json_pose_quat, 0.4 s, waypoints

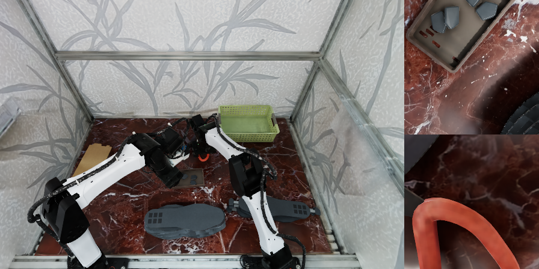R 479 -64 36, 28 6 -96, 23 -97 0, 56. L 279 63 163, 16 -12 -98, -71 -71 -2, 75. Camera -124 -59 888, 64 0 -76, 0 -100 0
{"right": {"position": [0.479, -0.064, 0.036], "rotation": [0.014, -0.983, -0.116, -0.142], "gripper": 0.056}, "left": {"position": [0.279, 0.063, 0.163], "rotation": [0.027, 0.919, -0.381, 0.095], "gripper": 0.075}}

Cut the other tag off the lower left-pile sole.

{"right": {"position": [0.476, -0.063, 0.017], "rotation": [0.010, -0.984, -0.125, -0.126], "gripper": 0.015}, "left": {"position": [0.278, 0.063, 0.163], "gripper": 0.074}}
